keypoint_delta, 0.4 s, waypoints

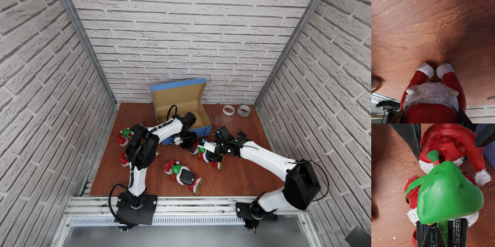R 169 774 381, -37 90 23, 36 -10 93, 4. L 81 793 427, 45 88 -15, 35 -1 94, 48. Camera 886, 3 79 61, 100 -4 0

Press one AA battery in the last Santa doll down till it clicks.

R503540504512506498509507490 L500500500500500495503499504
